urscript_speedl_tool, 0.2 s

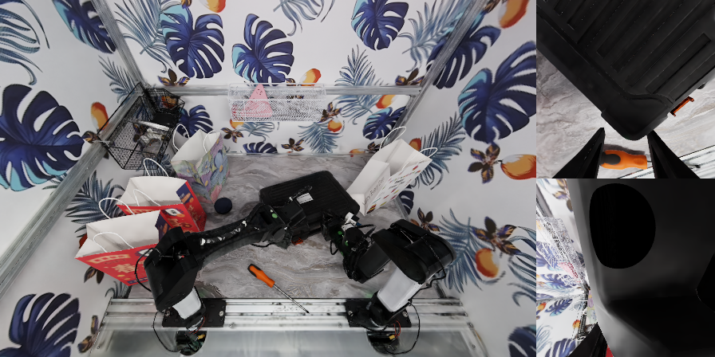R 222 716 384, -35 18 92, 6 98 -17, 37. L 34 704 284, 10 96 24, 90 1 -43, 55. Camera 798, 0 78 63, 100 0 0

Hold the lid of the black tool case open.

speedl(in_tool([0.000, 0.000, 0.000, 0.00, 0.00, 0.00]), a=5) # right
rq_move(255) # right
speedl(in_tool([-0.085, -0.022, -0.009, -0.03, 0.03, 0.01]), a=5) # left
rq_move(91) # left
